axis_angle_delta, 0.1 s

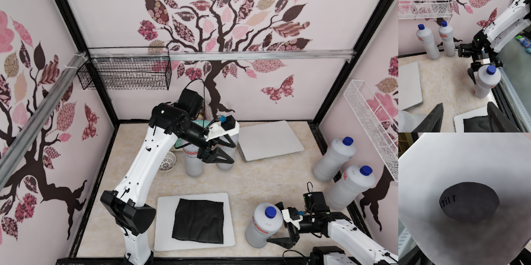R 118 -135 138, 2 99 -15, 100 -2 -2, 94. L 246 4 396, -18 -85 -49, -98 20 2, 54. Camera -128 87 918, 66 1 -75, -1 -100 -2

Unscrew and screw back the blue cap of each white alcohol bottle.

right position: -0.3 -0.5 0.0; rotation: -0.90 0.14 -0.42 3.5; gripper: 9.4
left position: 0.0 0.0 0.0; rotation: -0.89 -0.29 -0.36 0.1; gripper: 5.4
